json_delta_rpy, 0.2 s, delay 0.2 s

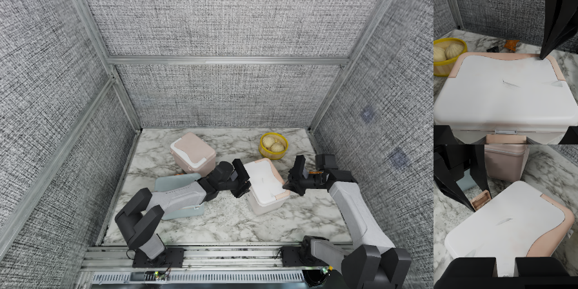R 235 -233 168, 34 69 -64, 89 -45 0, 0. L 257 -66 137, 30 -84 -44, -94 -34 0, 42. Camera -121 66 900, 63 -1 -77, -1 -100 0

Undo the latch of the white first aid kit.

{"right": {"position": {"x": 0.0, "y": 0.5, "z": 0.0}, "rotation": {"roll": 0.0, "pitch": 0.4, "yaw": 0.0}}, "left": {"position": {"x": -0.8, "y": -0.2, "z": -2.3}, "grip": 0.47}}
